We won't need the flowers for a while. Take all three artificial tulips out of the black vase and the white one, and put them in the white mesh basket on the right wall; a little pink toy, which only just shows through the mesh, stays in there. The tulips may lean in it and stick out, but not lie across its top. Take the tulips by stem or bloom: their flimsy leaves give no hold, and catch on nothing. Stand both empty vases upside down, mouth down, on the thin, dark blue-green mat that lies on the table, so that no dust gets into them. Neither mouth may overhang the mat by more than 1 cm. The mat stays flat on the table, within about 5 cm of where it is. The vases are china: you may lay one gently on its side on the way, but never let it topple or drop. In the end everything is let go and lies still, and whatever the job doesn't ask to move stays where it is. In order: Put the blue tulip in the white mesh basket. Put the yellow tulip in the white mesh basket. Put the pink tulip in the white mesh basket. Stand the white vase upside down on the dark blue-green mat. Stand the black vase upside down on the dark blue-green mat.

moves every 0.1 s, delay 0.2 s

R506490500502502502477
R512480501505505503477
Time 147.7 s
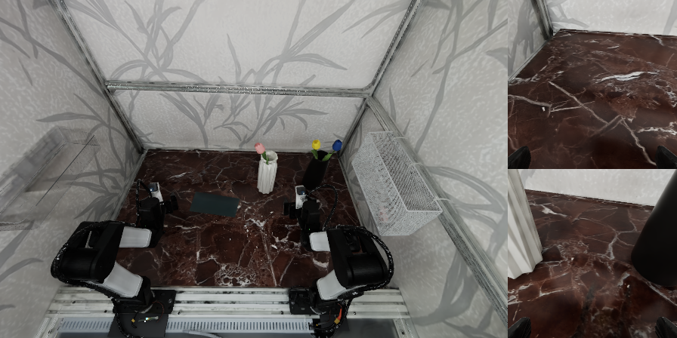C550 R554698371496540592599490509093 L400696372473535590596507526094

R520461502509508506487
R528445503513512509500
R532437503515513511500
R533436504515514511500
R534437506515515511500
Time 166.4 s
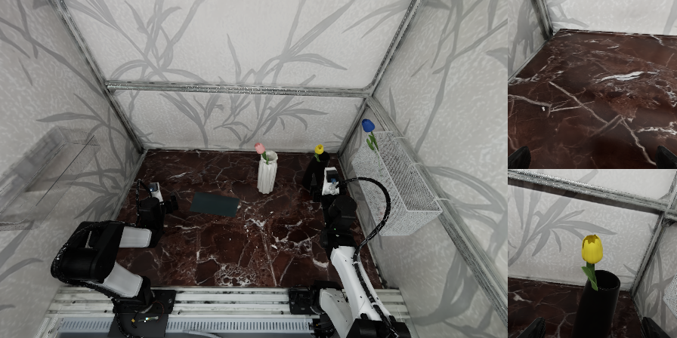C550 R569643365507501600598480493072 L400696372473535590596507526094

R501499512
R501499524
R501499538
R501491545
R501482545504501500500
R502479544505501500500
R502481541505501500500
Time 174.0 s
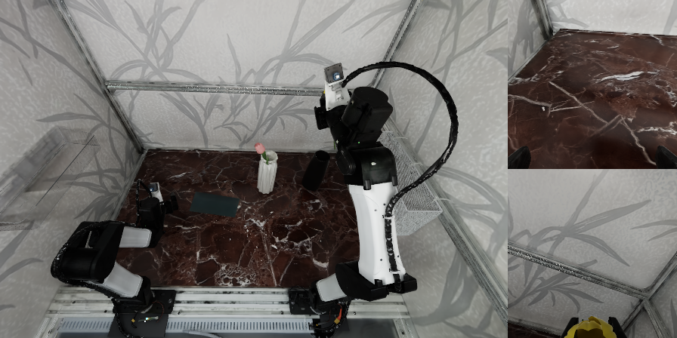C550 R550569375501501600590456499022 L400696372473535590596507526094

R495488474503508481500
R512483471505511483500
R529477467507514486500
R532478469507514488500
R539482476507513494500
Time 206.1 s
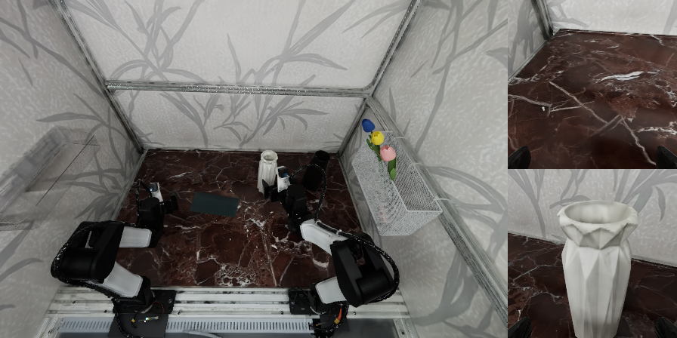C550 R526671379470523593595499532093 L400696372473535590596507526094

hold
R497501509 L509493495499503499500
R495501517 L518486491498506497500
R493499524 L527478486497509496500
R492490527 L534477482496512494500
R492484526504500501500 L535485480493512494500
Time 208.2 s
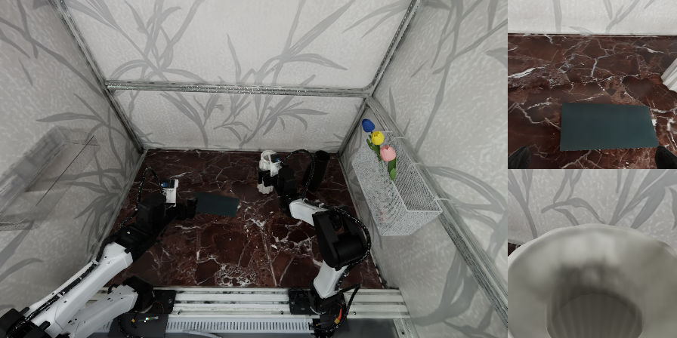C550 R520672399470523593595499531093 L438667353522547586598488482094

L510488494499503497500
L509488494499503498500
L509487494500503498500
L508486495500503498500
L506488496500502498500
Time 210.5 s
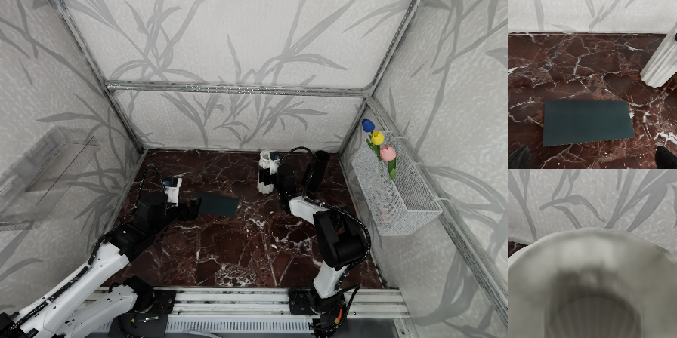C550 R520672400470529591595499531079 L443662350528548583596484477094

R498427493509503514490
R496426492511505522490
R495429490511507528490 L503498501500499495500
R494430488512508531490 L505495501500498491500
R493432486513509533490 L509491502500496484500
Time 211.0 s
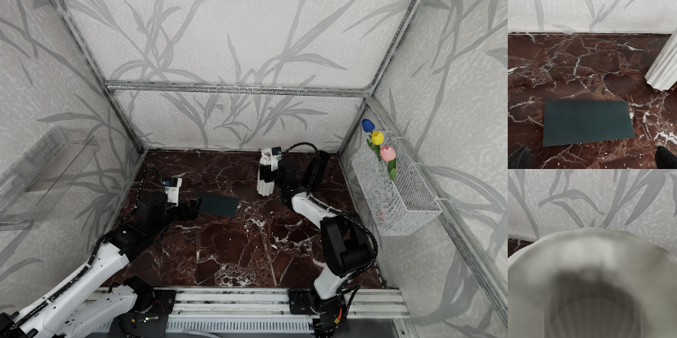C550 R520668398471534589596510527079 L443662350528548583596484477094

R494435485513510534490 L513487503501495478500
R496435487514510535490 L515485504501494475500
R497433487514511535490 L515484505501494473500
R498429487515511536490 L514486505500493472500
R500429490517509530490 L510492504500495480500
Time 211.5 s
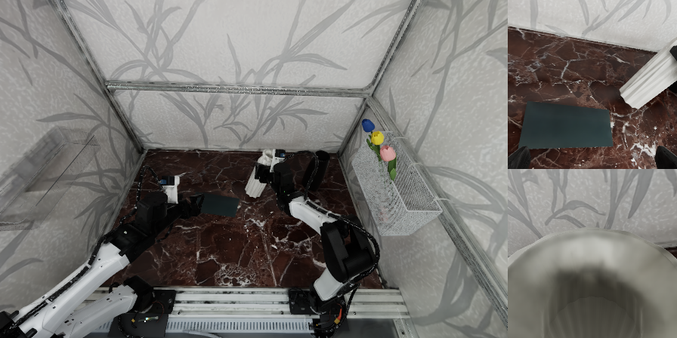C550 R516667393473531591592536515079 L447658350533542584591462483094

R500428490517509531490 L510495503499495480500
R500430489517510532490 L510497503499494479500
R499431486516510535490 L512497504498493476500
R498431484515510536490 L511497505498492474500
R499430484515511538490 L510496506498491474500
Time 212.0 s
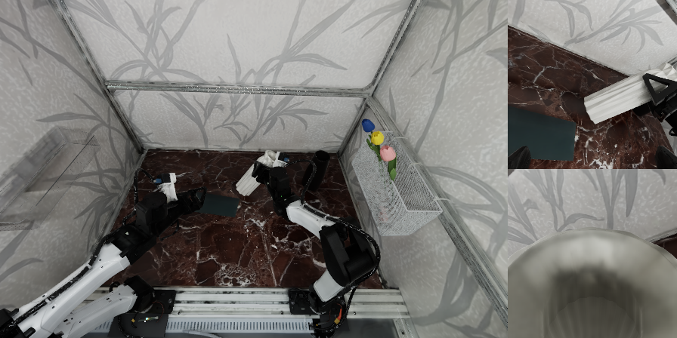C550 R514665391477526594582557504079 L453652351539532586578438487094

R501429485515512539490 L509495507498491473500
R502430485516512540490 L509494507498491473500
R503432485515512540490 L508494507498490473500
R504433484515512540490 L508494506498490473500
R504433483514512541490 L508494506499490473500
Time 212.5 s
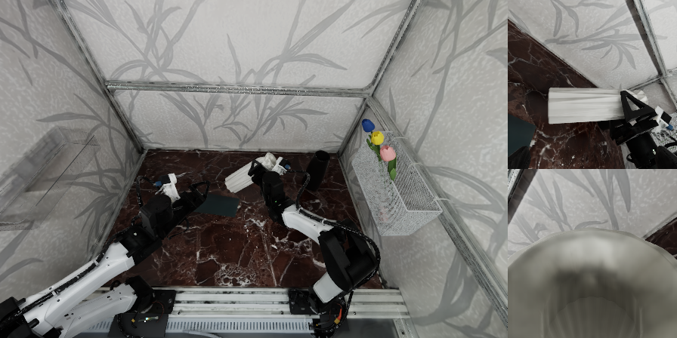C550 R510663387482521596563577495079 L458648352541522588555416495094

R504433483514512541490 L506495507499490473500
R506435486515510534490 L502499506499491480500
R507437487515509533490 L501499505499492482500
R508438488515509532490 L501499504499492483500
R507438487514509532490 L502500504499493484500
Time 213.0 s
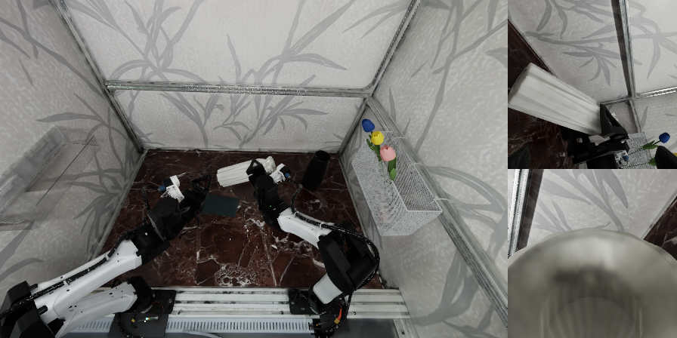C550 R508660384489518598541590488079 L463643353539511591529404500094

R506439488515507528490 L500503504499494488500
R505438488515507527490 L499502504499494489500
R506438488514507527490 L500501503499495488500
R505438487514507529490 L503501503499495487500
R505438488514507528490 L503500503499495488500
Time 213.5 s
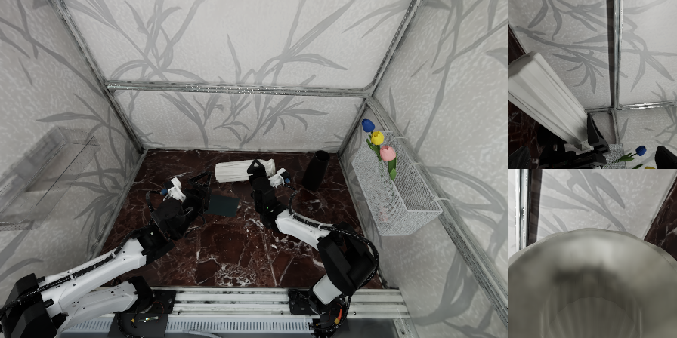C550 R507660382493517598526595486079 L465641354536507593513401502094

R506439490514506525490 L501500503500495491500
R507440492514505521490 L498500503500496494500
R507440493514504518490 L497500503501497497500
R506440493514503517490 L497501502
R506441493514503516490 L498502502
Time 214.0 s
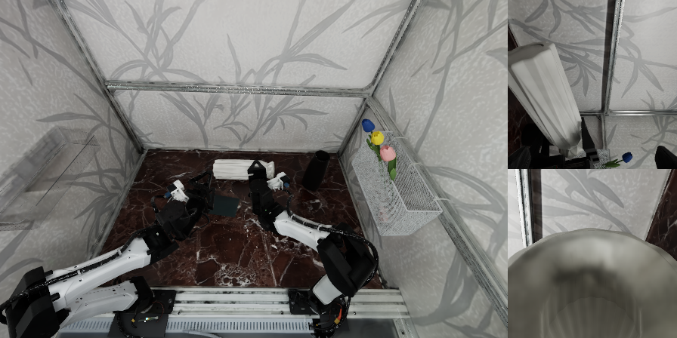C550 R507659381496516599516598485079 L467641354534504594503400504094

R505444494514502515490 L498503502
R504455496511501512490 L498504502
R502472498508501508490 L499504501
R500491499503500503490 L499504500
R498505501 L499505500
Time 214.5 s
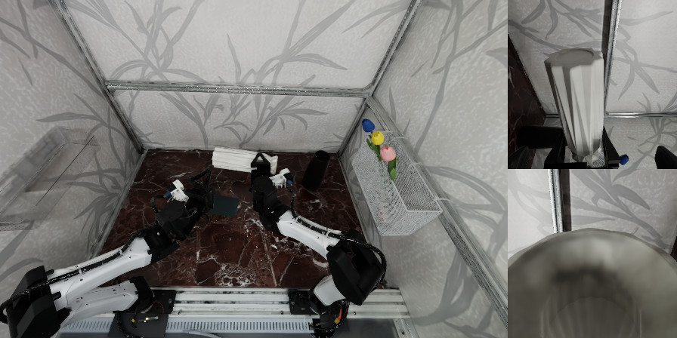C550 R508642379498502600501600498079 L466640355532503595501400502094

R497511501497498497490 L499505500
R497511501497498497490 L500505500
R497511501497499497490 L501505499
R498511501497499497490 L501503499
R498511501497499497490 L500502500
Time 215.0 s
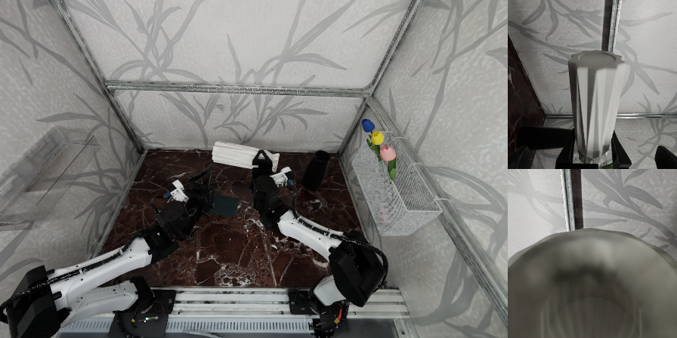C550 R509641379499500600499600500079 L466641355532503595502400503094

R498510501498499497490
R498509501498499497490
R498508501
R499508501
R499508501
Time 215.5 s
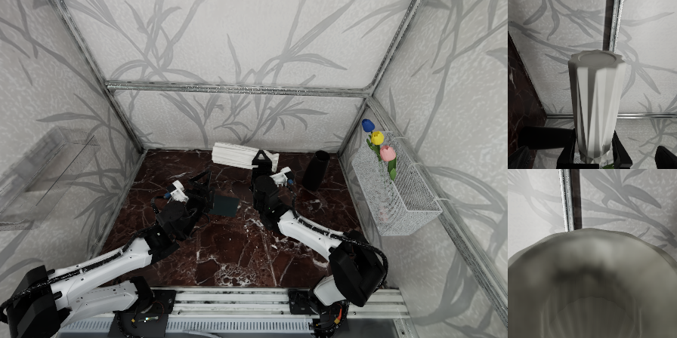C550 R508641379498501600500600499079 L466641355532503595502400503094

R499507500
R500504500
hold
hold
R500498500
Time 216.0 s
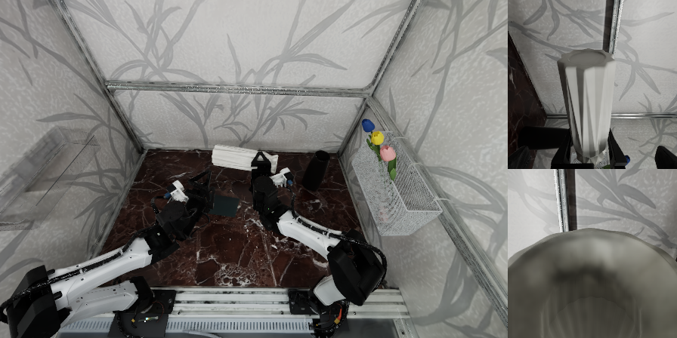C550 R508644379498503600502600497079 L466641355532503595502400503094

R500498500
R500498500 L506501512
R500498500 L511503524500500499500
L517500536
L518488541503500495500
R500498500 L516476535505501493500
R500498500 L515473533506502492500
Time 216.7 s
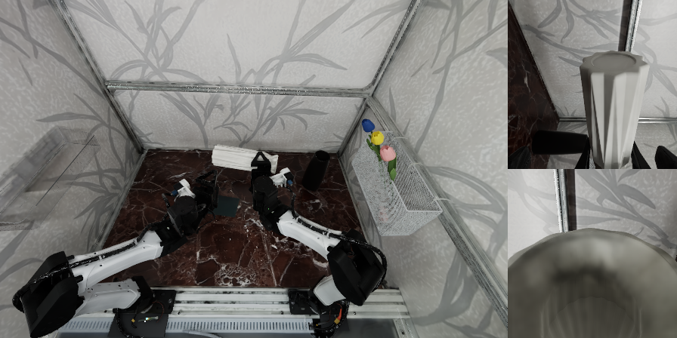C550 R508644379498503600503600497079 L470649364530510595507401509094

L514476532506502493500
L510479524505501493500
L510481522504501494500
L509480520504501494500
L508478522504501494500
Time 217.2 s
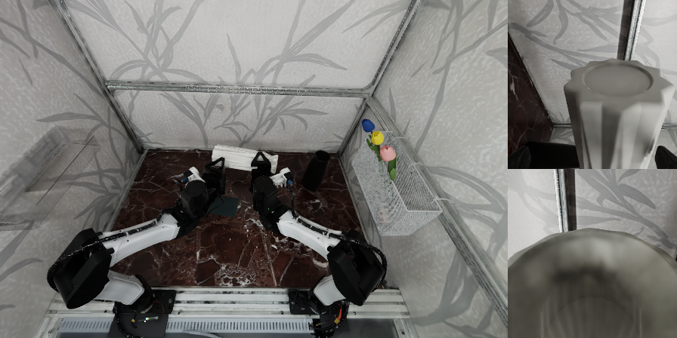C550 R508644379498503600503600497079 L475648375531509595506400507094

R499498500 L506482517504501495500
R499498500 L505486515503501496500
R499498500 L505487514502501496500
R499498500 L505488514502501496500
R499498500 L504489513502500497500
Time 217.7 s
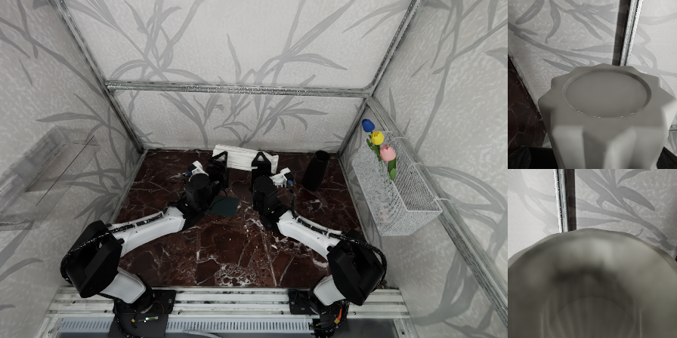C550 R508644379498503600503600497079 L477645381531506595503400505094

R500498500 L504490512502500497500
R500498500 L504490512502500497500
R500498500 L503490513501500497500
R500498500 L502489510501501497500
R501498500 L501490507501501497500
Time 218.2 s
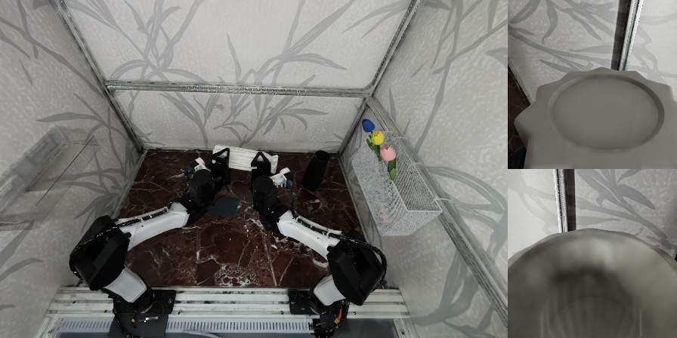C550 R508644379498503600503600497079 L479645384531505595503400504094

R501498500 L501491504
L501491504
L501491504
L501491504
L501492503
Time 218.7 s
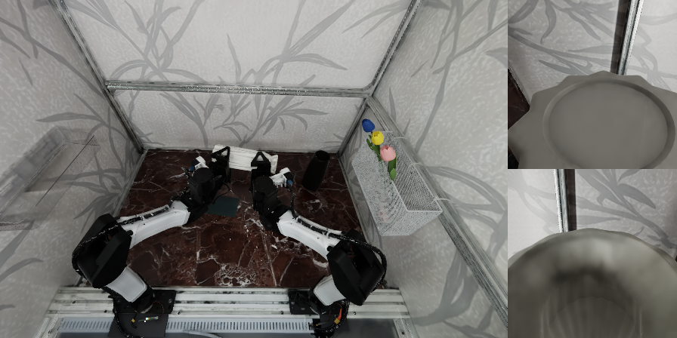C550 R508644379497502600502600498079 L479645386532505595502400504094

L501495501501500499467
L501498501500500499467
L500500500500500500481
L500500500500500500480
L500500500500499500480
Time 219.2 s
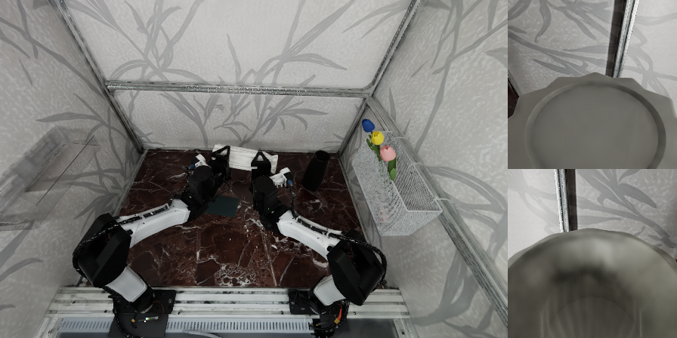C550 R508644379498502600502600498079 L479643386532503595501400503081

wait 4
R500506500500500500515 L501496500
R500512500500500500515 L500491500
R500512500500500500514 L499492500
R499517500498500497500 L499491500
R498520486496499496500 L499493499
R498521472495499495500 L499494498
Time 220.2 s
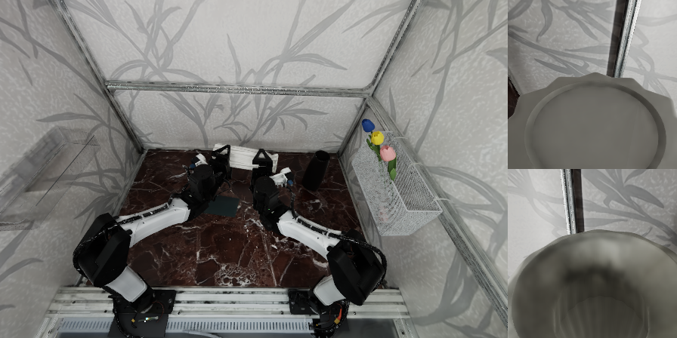C550 R509641379499498600497600502093 L480642387532505595500400505081

R499522459495499494500 L498494498
R501517451495499494500 L497490499504500500490
R505516451495500493500 L497487499504499499490
R507522466494502491500 L497486499505499498490
R519541484488502478500 L494483498506500500490
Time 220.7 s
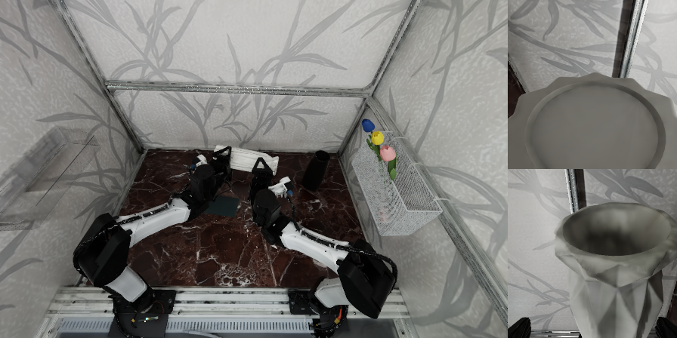C550 R506637365495493600489599507094 L480646386533510594505400508081

R528557498483501467500 L492479497508500502490
R534564505480499458500 L488481495509501509490
R536565510479497454500 L484481493510501514490
R532569513477495452500 L482480491510502518490
R515572510477494458500 L487474490510502512490
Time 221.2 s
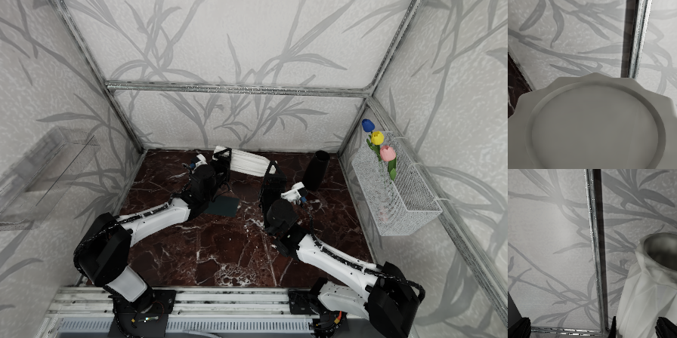C550 R520632360498491600497600509094 L478648387530512594518402507081

R514575509475493458500 L487470489511503513490
R518575509474492458500 L487471488511503514490
R515571507476493463500 L489475489509503511490
R520570506475494463500 L487478490509502513490
R521572507474493462500 L486479490509503515490
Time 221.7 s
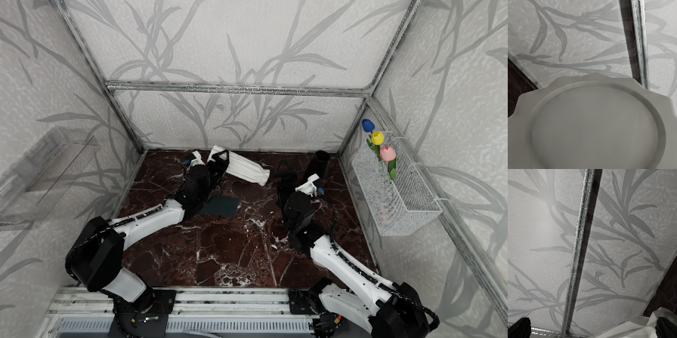C550 R532636365497499600526596502094 L472647386529513595540409501081

R516570505475493467500 L488480490508502511490
R522568505475494467500 L487479490509502513490
R523566504475493466500 L486478489510503515490
R530565506474493463500 L484479488510503519490
R535563507474493463500 L481480488510502521490
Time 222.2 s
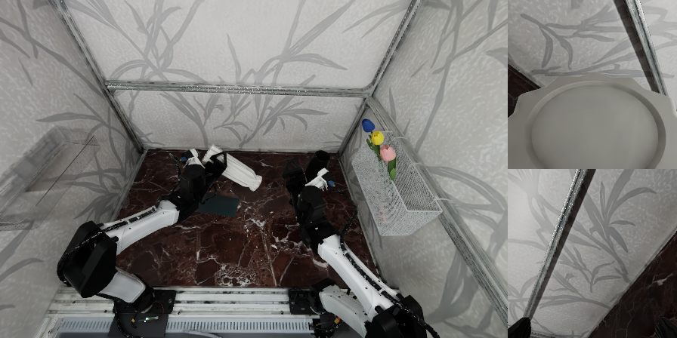C550 R541642368494510599551586495094 L468648385528515595559419496081

R532560507474491463500 L481481489511502522490
R531561507473491464500 L481483488511503523490
R531566507472491465500 L480486488511503524490
R532567506471491466500 L480487488510503524490
R533566506471491467500 L480487488511503524490
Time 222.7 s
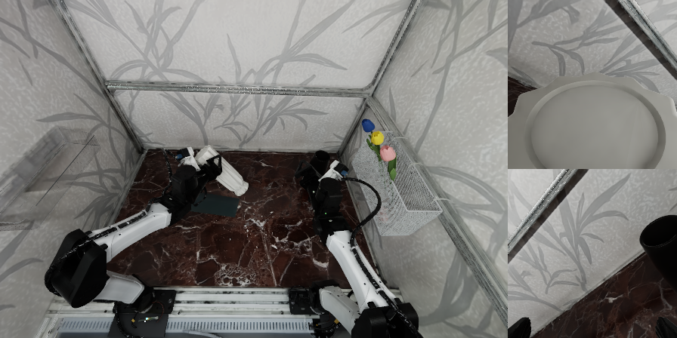C550 R559646372501520598577562486094 L460648383524516596580441490081

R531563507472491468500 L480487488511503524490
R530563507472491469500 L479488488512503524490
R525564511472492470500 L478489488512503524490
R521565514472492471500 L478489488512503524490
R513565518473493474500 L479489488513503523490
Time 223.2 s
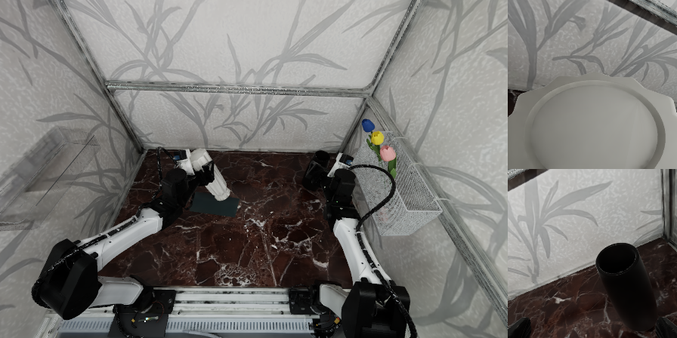C550 R574651379508531595594529482094 L451650381520518596594471485081

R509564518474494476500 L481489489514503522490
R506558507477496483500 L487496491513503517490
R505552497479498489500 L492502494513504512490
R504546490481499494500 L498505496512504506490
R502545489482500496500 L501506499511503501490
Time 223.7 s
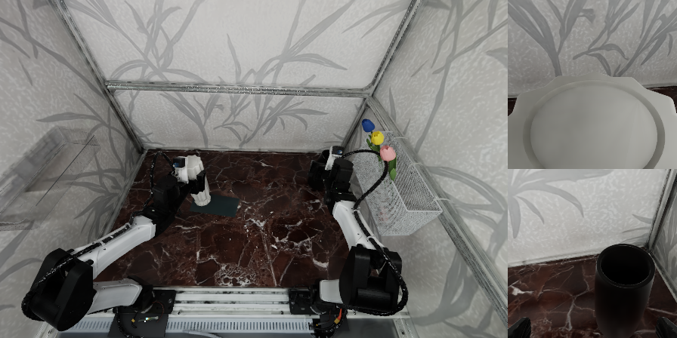C550 R578658388511538592599504486094 L443658377517519597599499483081

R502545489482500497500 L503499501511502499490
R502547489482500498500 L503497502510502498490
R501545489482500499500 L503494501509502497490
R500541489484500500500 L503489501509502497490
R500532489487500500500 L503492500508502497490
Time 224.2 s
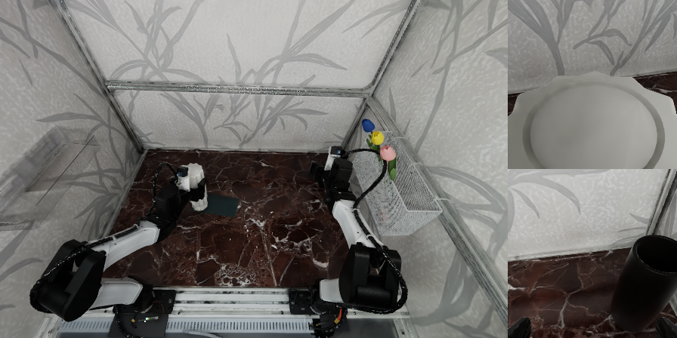C550 R578661388513542590599500486094 L443667377518518597598503481081

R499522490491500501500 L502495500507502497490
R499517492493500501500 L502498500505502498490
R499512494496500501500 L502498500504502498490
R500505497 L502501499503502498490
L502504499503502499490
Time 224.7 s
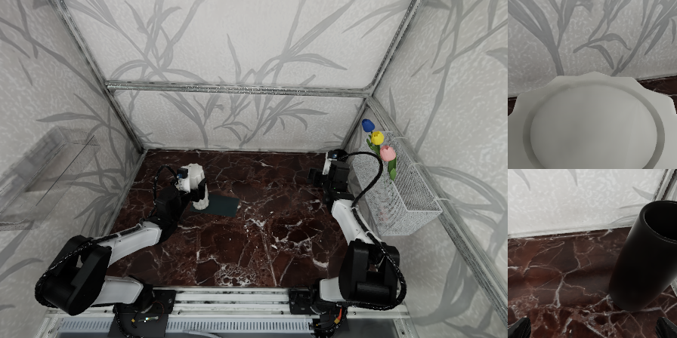C550 R578668385513551585599499486094 L443667377518515597598502481081

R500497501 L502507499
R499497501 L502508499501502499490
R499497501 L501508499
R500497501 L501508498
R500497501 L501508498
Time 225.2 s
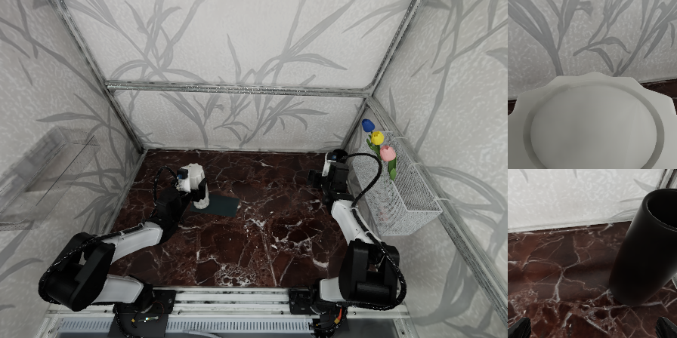C550 R578669385513552584599499486094 L443667378518512598598502481081

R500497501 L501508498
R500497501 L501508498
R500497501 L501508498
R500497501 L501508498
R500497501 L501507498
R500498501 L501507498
